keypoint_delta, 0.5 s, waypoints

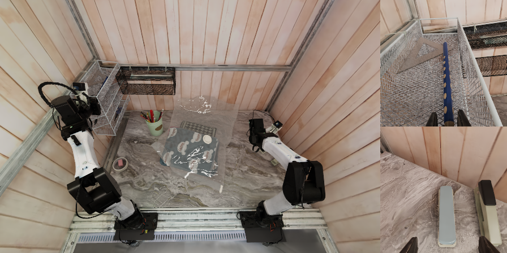R 457 717 503, 73 54 42, 50 0 -86, 59. L -448 484 566, -5 15 99, 99 11 3, 19. Camera 881, 1 78 63, 100 -1 0

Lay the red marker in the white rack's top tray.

R500500500498500504502500496 L546504442492514499483514495
